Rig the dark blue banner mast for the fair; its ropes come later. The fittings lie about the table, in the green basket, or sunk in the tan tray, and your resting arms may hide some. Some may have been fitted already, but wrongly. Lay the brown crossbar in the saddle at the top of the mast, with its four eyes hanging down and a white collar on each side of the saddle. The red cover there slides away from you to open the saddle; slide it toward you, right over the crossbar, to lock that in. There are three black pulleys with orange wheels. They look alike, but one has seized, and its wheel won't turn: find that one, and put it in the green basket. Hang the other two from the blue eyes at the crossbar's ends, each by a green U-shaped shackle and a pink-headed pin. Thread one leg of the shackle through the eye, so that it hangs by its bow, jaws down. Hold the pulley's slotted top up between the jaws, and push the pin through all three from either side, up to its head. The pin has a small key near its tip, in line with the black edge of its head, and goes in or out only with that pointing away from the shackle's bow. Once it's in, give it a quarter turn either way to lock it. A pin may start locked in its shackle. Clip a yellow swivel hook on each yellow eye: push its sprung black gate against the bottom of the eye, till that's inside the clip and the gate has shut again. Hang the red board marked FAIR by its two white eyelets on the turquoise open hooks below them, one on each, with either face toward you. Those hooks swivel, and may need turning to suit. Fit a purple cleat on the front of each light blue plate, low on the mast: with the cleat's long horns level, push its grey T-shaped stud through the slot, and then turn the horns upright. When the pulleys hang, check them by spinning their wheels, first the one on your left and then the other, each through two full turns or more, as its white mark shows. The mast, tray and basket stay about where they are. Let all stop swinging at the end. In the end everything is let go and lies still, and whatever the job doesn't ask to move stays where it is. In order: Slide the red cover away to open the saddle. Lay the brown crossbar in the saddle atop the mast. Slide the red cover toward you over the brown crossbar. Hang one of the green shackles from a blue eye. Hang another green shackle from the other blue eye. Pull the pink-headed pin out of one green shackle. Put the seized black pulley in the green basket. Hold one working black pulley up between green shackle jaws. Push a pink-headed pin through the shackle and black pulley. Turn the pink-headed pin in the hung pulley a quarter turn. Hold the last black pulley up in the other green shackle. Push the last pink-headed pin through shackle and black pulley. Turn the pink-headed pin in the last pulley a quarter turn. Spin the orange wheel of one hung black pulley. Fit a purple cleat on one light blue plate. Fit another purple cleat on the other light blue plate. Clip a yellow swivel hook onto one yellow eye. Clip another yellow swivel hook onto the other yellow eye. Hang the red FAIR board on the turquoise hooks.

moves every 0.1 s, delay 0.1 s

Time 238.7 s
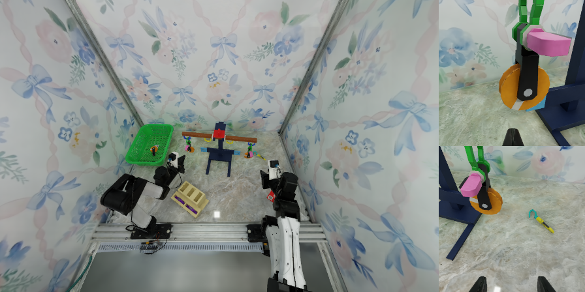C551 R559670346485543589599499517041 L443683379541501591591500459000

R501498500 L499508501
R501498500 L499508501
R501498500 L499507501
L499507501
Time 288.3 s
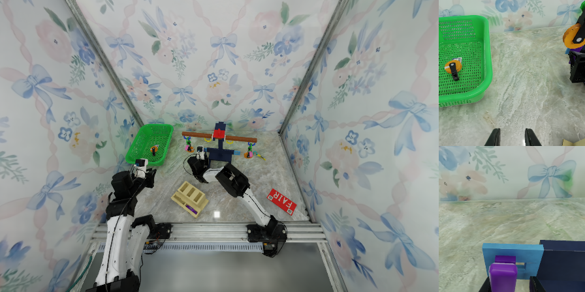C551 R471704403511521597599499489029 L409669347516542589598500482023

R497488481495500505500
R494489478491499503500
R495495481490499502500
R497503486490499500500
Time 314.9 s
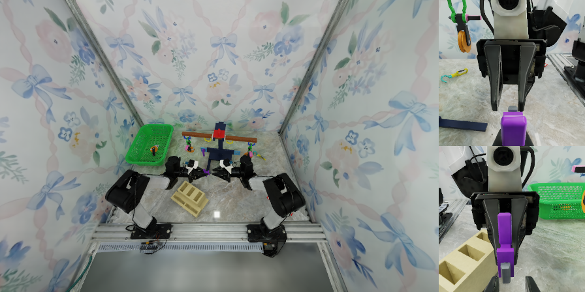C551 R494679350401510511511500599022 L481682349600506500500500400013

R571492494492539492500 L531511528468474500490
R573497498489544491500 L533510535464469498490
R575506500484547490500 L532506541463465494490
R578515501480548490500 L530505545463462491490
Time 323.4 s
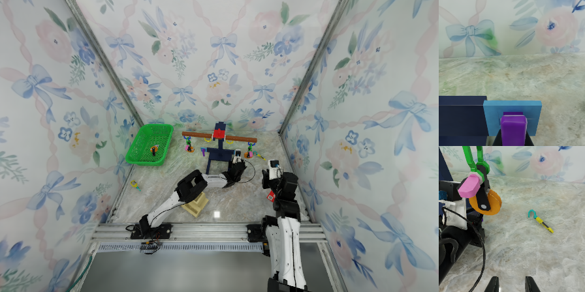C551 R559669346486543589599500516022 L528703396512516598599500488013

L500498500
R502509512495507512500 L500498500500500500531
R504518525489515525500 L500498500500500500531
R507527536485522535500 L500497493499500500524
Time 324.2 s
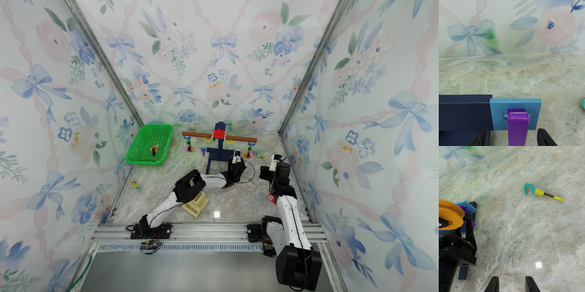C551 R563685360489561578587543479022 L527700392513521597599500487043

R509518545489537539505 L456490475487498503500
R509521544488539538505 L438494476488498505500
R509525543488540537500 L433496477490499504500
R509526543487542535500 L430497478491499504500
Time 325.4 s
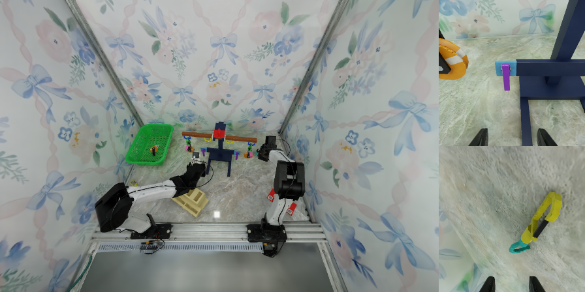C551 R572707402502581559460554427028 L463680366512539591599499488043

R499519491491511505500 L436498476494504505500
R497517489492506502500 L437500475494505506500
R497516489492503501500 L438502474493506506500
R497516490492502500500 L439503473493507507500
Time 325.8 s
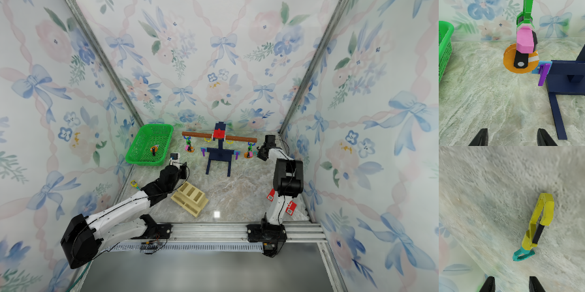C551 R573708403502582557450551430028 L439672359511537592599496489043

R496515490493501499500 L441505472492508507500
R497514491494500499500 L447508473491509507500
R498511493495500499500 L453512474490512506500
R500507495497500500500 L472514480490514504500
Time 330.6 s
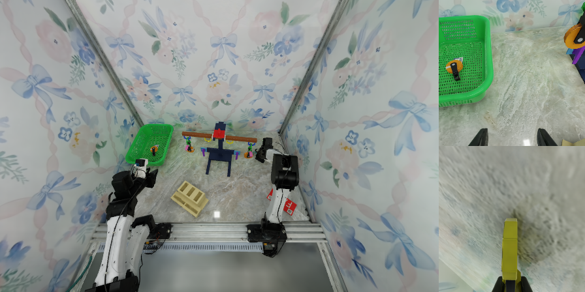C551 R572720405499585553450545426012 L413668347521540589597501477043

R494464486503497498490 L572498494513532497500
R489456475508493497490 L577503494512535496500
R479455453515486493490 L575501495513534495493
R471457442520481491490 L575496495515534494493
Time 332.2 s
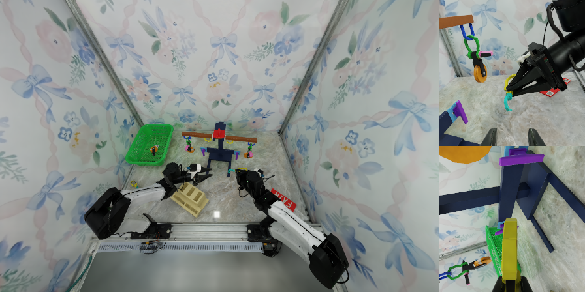C551 R517678349458536583511593465012 L488666341598500519519516403028

R466458481518496511490 L500502497
R478463488514499512490 L500503498
R493472498510503510490 L500503499
R500479500507504508490 L500503500
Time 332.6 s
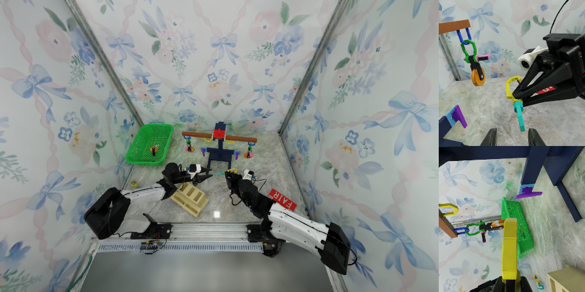C551 R507670343450524583508597477012 L488665341599500517517518403028

R501482500506503507490 L500503501
R502484500505503506490 L500502501
R501485499505502506490
R501486499504501506490
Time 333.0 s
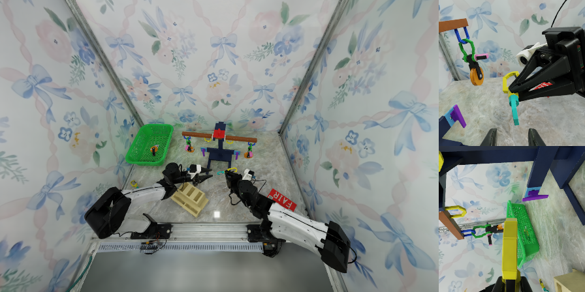C551 R507669344451522585507597479012 L488666341599500517516518403028

R501488499503501505490
R502492499502501504490
R501496499
hold
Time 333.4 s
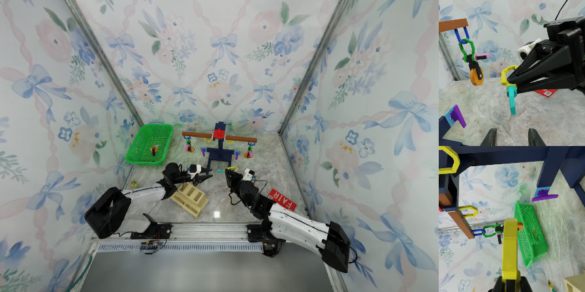C551 R507665344451516586501598482012 L488666341599500517516518403028

R500503499
R500504499
R500505499
R500504500
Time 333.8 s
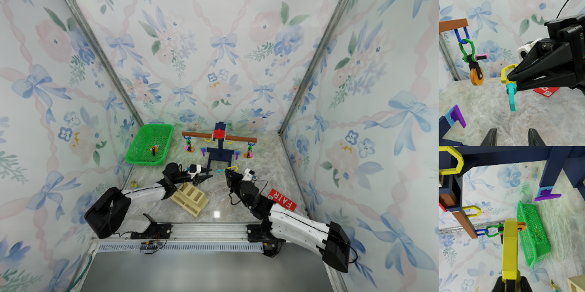C551 R507666343451516586501598482012 L488666341599500517516518403028

R500503500
hold
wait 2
L507500501495498500500
L514499501491497499500
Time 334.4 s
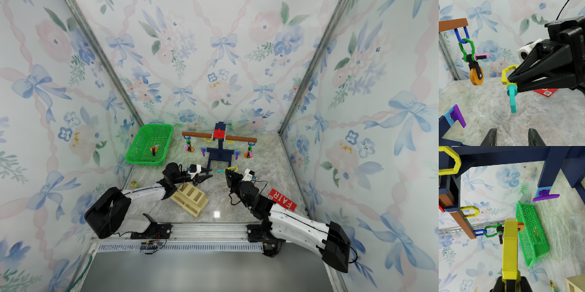C551 R507666343452517586501598482012 L488666340599501516516517403028

L520499503491496499500
L520501505491496499500
L519502508494496500500
L517502507496497500500
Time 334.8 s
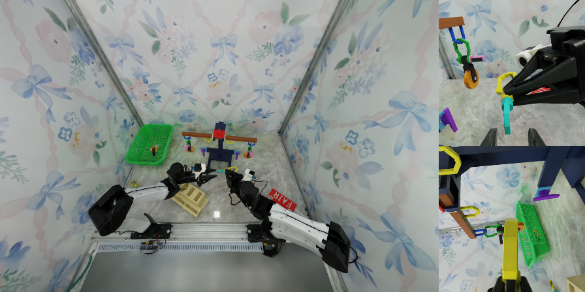C551 R507666343451517586501598482012 L495666340598501517517511402028

L514501506498497500500
L511501504
L506501503
L503500503
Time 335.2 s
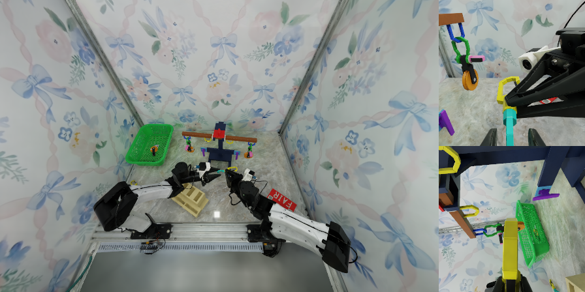C551 R507666343451517586501598482012 L499666342598502519519510402028

L501500502
hold
hold
hold
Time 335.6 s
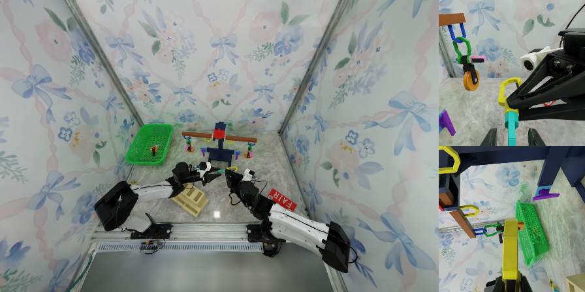C551 R507666343451517586501598482012 L499666342598502520519510402028

hold
hold
hold
hold
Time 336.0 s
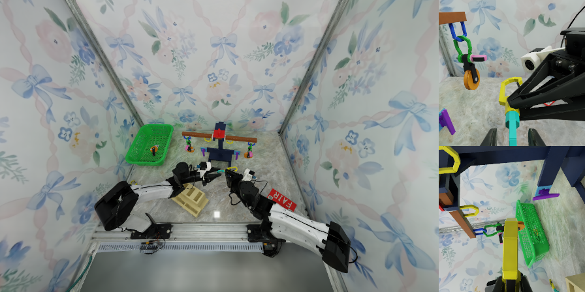C551 R507666343451517586501598482012 L499666342598502520520509402028

hold
L500499500500500499478
L500500500500501499478
L500499500500501499489
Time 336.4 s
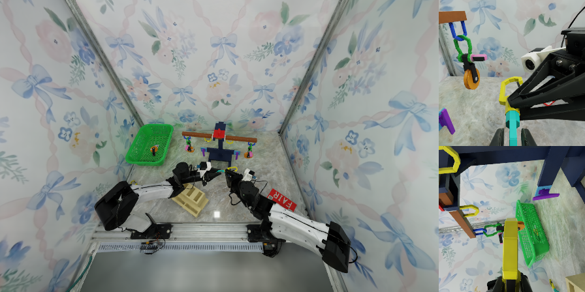C551 R507666343451517586502598482012 L499666342598502520520508402005

hold
hold
hold
L500498500501500500507
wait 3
L500498500518500503500
L500498499534500506500
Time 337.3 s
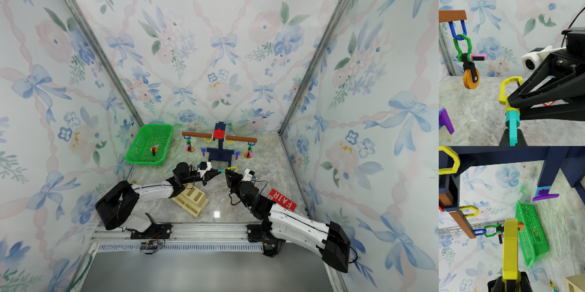C551 R507666343451517586502598482012 L499666342598502520520510403005

L500498499548500509500
L500498499556500511500
L500498499560500512500
L500498499561501512500
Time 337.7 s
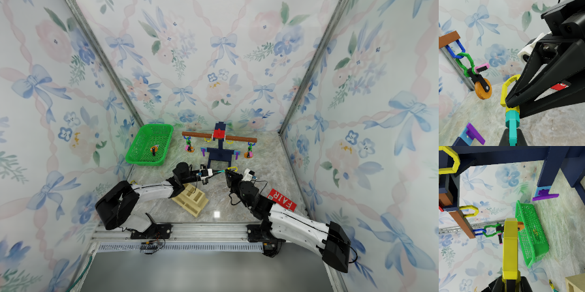C551 R507666343451517586502598482012 L499666342598502520516555418005

L500498498561501512500
L500498498560501512500
L501498497550501510500
L501499498539501508500
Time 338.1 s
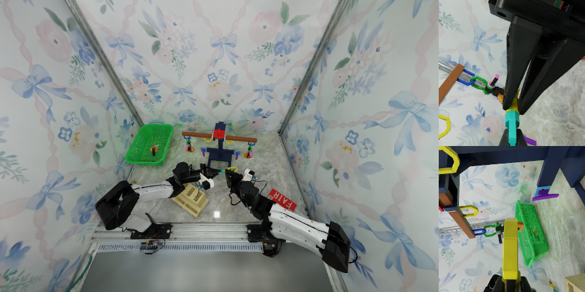C551 R507666343451517586502598482012 L499666343598502521507591460005

L500499498525501505500
L501499498514501503500
L501499497507501501500
L501499498504501501500
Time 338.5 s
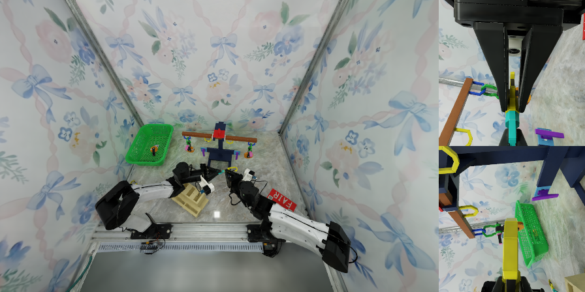C551 R507666343451517586502598482012 L499666343598501521503598479005

L501499498
L501499498
L501499498
L500499498
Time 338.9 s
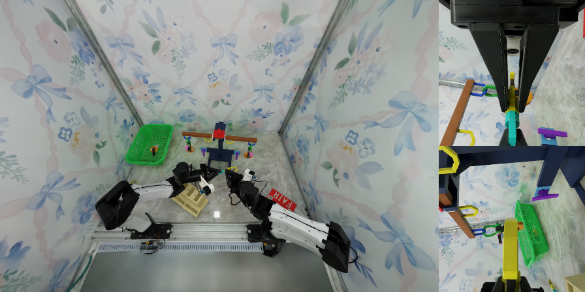C551 R507666343451517586502598482012 L499666343598501521503598481005

L500499498
L500499498
L500499498
L500499498
L500499498
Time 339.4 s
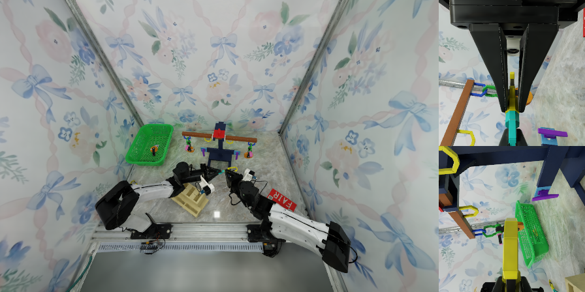C551 R507666343451517586502598481012 L499666343598502520502598481005

L500499498
L500499498
L500499498
L500499498
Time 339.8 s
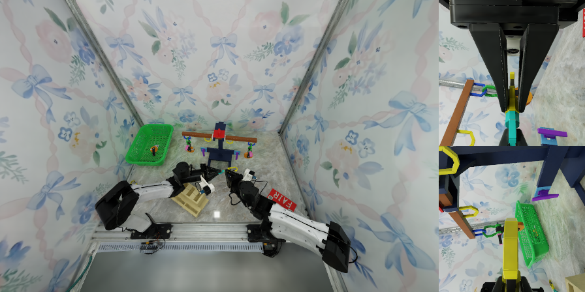C551 R507666343451517586502598481012 L499666343598502520502598480005

L500499498
L500500498
hold
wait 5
L500500498500501499490
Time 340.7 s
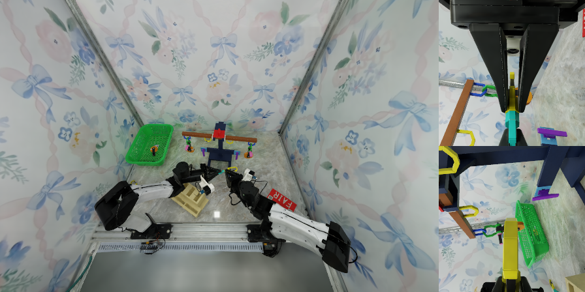C551 R507666343451517586502598481012 L499666343598502520502598480005

hold
hold
hold
hold
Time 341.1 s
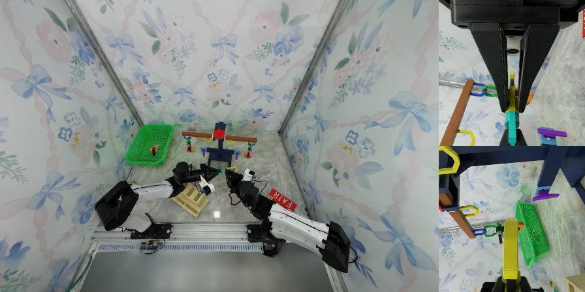C551 R507666343451517586502598482012 L499666343598502521502598480004

R500500500500500500535
R500500500500500500535
R500500500500500500525
L498506508498496502496
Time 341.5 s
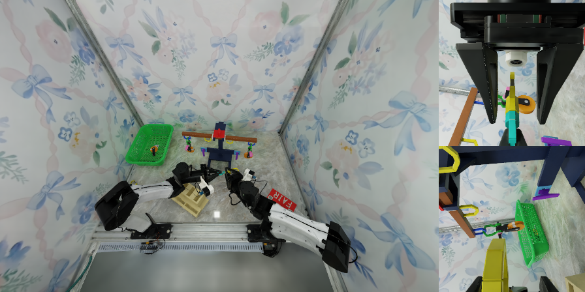C551 R507666343451517585502598482045 L500664339599498515504598482004

L497508510497494503496
L497508510497494503496
L498508509497495503496
L498507506498497502496
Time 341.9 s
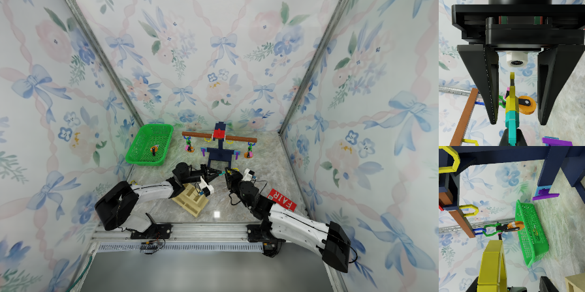C551 R507666343451517585502598482045 L500665340599500517503598481005

R501500500500503500500 L499505504481498498496
R501500501500506499500 L499503503465499494496
R501500502500509499500 L500502502451500491496
R503499503500511499500 L500502501444500490496
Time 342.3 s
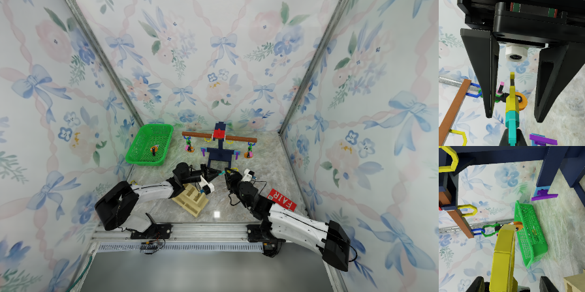C551 R506668343453519586504598481045 L500665341598501519507591458004

R505494504501513501500 L500502500440500489496
R506490505502514502500 L500501500439500488496
R506489505502514502500 L500500500438500488496
R506490505502514502500 L500499499438501487496
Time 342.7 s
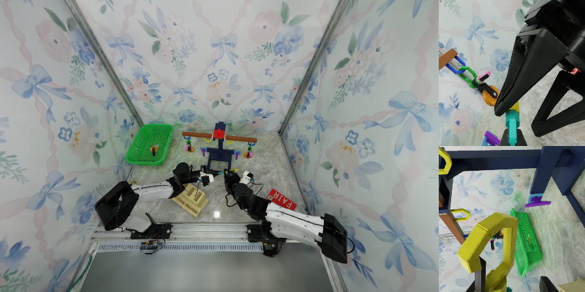C551 R506669343461520590506598480045 L499666341598502519515552416005

R506489505502514502500 L501499499438501487496
R506490505502515502500 L501498499438500487496
R506490505502515502500 L501498500439500487496
R507492504502515502500 L501498499439500487496
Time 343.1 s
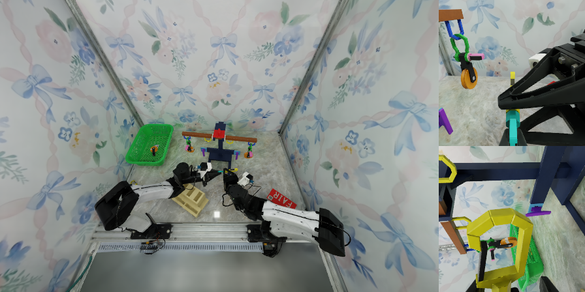C551 R505669343470520593506598481045 L499667341598503520520493402005

R508492504502515502500 L500497499439501487496
R508492503502514502500 L501498499439501487496
R507493503502514502500 L501497499439501486496
R507494503502514501500 L501497499439500486496
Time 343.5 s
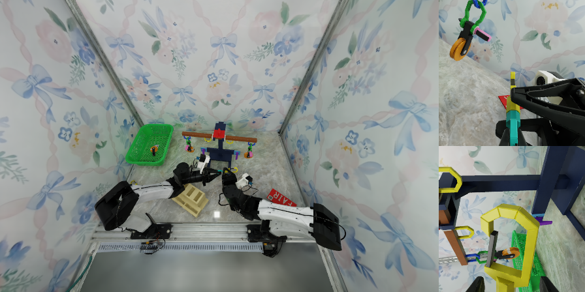C551 R506668344481519596504598482045 L499667342598503520516431430005

R507496503502514500500 L501497499439500487496
R507496502501514500500 L501497499439500487496
R507496501501511500500 L501496499442501487496
R506496500501508500500 L501495499444501487496
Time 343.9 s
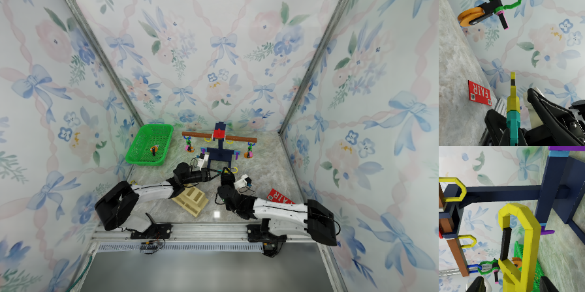C551 R506667345489518598503598482045 L499667341598504519509404475004

R507497500501506500500 L501495499455501489496
R505498500501505499500 L501495500466500491496
R504498500501504499500 L501495500479500494496
R503499500 L501495500489501496496
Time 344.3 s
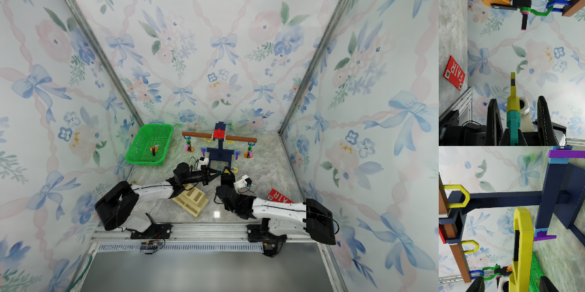C551 R507667345493517598502598483045 L499667341598504519501401515004

R502499500 L501495499496501497496
L501495499
L501495500
L501495500
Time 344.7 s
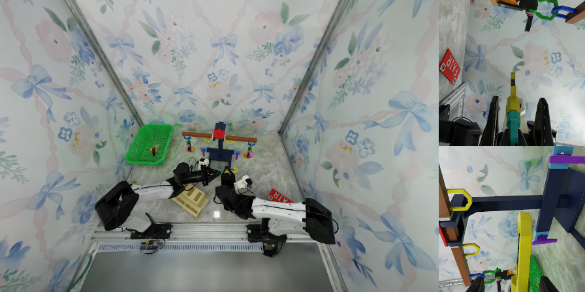C551 R508667345495517598502599483045 L499667341598504519500402520004

L501495500503501498496
L501495500503501498496
L501496500
L501498499
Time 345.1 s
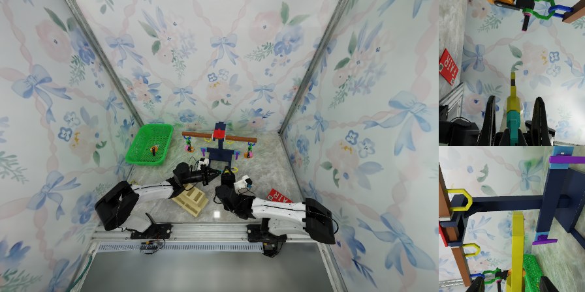C551 R508667345495517598502599483045 L499666341598502519498402519005

hold
hold
hold
hold
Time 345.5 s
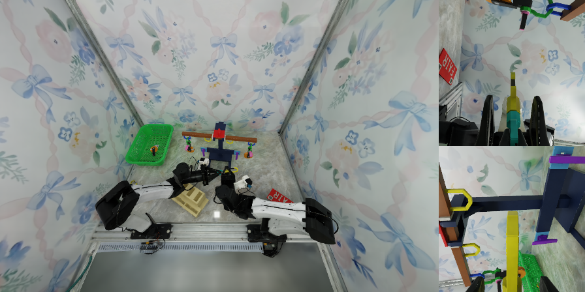C551 R508667345495517598502599483045 L500666341598501519498402518005

hold
hold
R499500500499499500460
R500500500499499500460
R500500500499499501480
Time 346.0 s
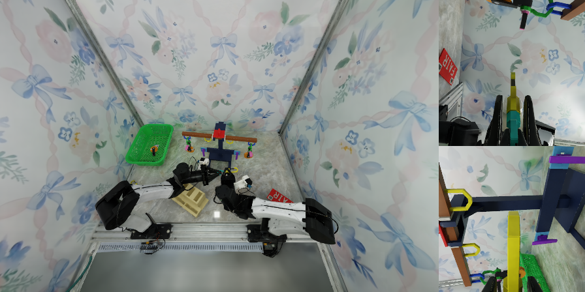C551 R508667345495517598503599483012 L500666341598501518498402518004

R500500500500499501494
R500500500500499501494
R500500500500499500494
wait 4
L500500501499500501524
L500501501499499501524
L500501501499500501519
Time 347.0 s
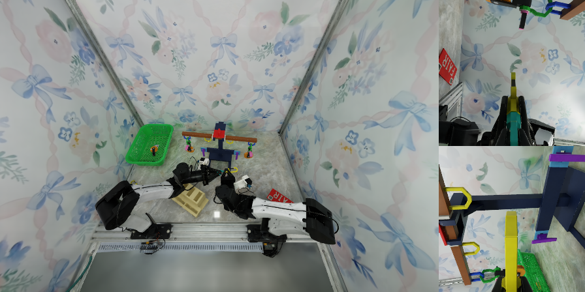C551 R507666345493518598502598483012 L500666341598502518498402518027

R502501500
R502502500
R502502500 L500498501
R502502500 L485497498
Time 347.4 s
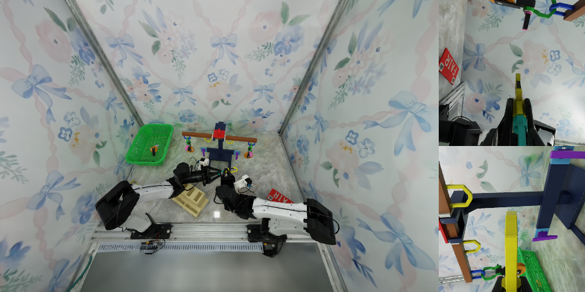C551 R507666345493517598502598483012 L500667341598503518499402519027

R502502500 L470498495
R502502501 L452503493502494503500
R502501501 L444511489502490507500
R503500508503501486490 L436523491502482515500
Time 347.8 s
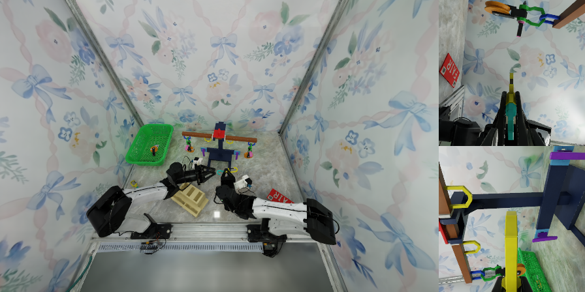C551 R507667345493517598502599483012 L487665342597503525498401516027

R504499515506500471490 L431534496501475521500
R504497520508499459490 L425545501498470528500
R503494523510498454490 L422555505494468532500
R501489522510498452490 L420563506490468535500
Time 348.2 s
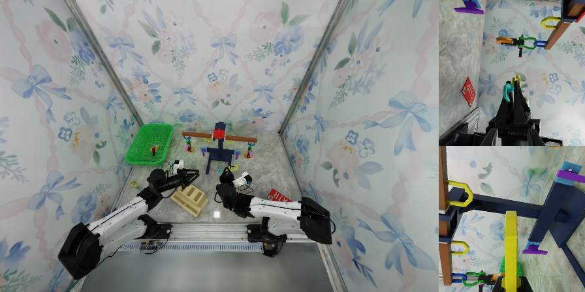C551 R509668350499513599534593488012 L465666341585513551510401509027

R499487522510498451490 L418570504486470537500
R497486521510498451490 L417572501482473539500
R497486521510499450490 L416566498480475538500
R497486521509501450490 L418556495479479537500
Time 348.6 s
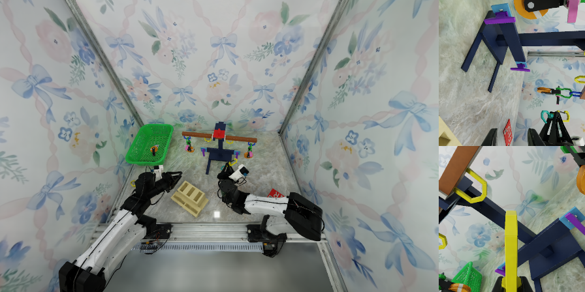C551 R510668357506504600579561492012 L435682345549547573539413530027

R498484521509502450490 L419547493480483535500
R498482520509504453490 L420544492477487534505
R499480520509505455490 L422543492475490532505
R497480516508503465490 L423541491472493529500
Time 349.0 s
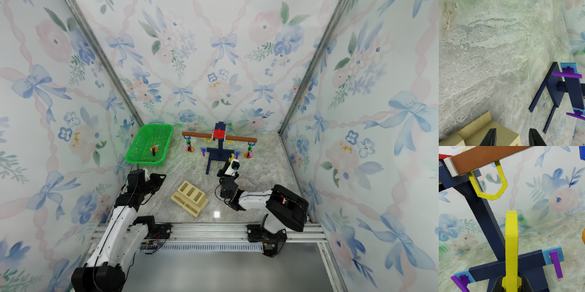C551 R512669363513497599597521488012 L412692345519570568552434554032

R496478512507502474490 L424537492472496527500
R494476508507499486490 L423534492471498524500
R493480505506498494490 L423532493470500522500
R493484505505497498490 L425529492469501518500
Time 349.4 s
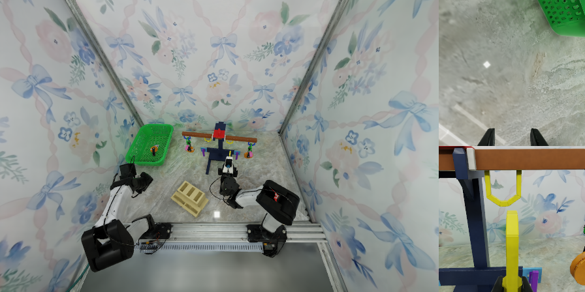C551 R513666365515491598599499485012 L387704345497590543558466574032

R493488504504497500490 L426527493468503515500
R493489510504496501490 L443521491473503510500
R493489515503496502490 L459516488478503507500
R495491518503497502490 L482509485485503504500
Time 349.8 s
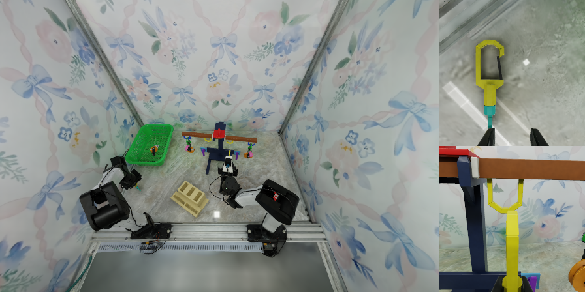C551 R513664367515489598599499484012 L365711347486597519561493579032

R494494518502496502490 L494506486490502502500
R493498518501496501490 L501505487493501501500
R493499519501496501490 L502505489494500500500
R493498516501496501490 L502505490494500500500
